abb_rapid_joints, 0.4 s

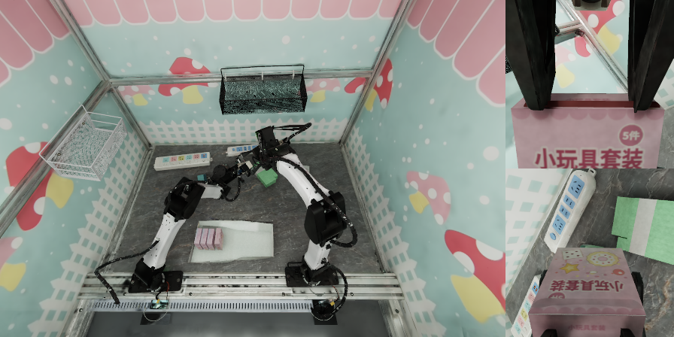R joints 23 99 93 -43 4 76, 437 -130 224, 63 18 -76, -59 -52 -62, 36. L joints -34 147 90 80 29 28, 475 -115 176, 38 -86 34, -60 -52 -61, 65. Camera -152 -93 922, 60 0 -80, -3 -100 -2
T_ROB_R: MoveAbsJ [23.3,99.2,92.7,-42.6,4.4,75.7], vmax, fine, tool0;
T_ROB_R: g_MoveTo 35.7;
T_ROB_L: MoveAbsJ [-34.4,147.0,90.3,80.2,29.4,28.2], vmax, fine, tool0;
T_ROB_L: g_MoveTo 64.7;

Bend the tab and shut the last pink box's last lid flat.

T_ROB_R: MoveAbsJ [26.7,96.0,91.8,-44.5,13.7,78.9], vmax, fine, tool0;
T_ROB_R: g_MoveTo 75.7;
T_ROB_L: MoveAbsJ [-34.6,147.2,90.8,80.9,30.4,28.1], vmax, fine, tool0;
T_ROB_L: g_MoveTo 60.3;
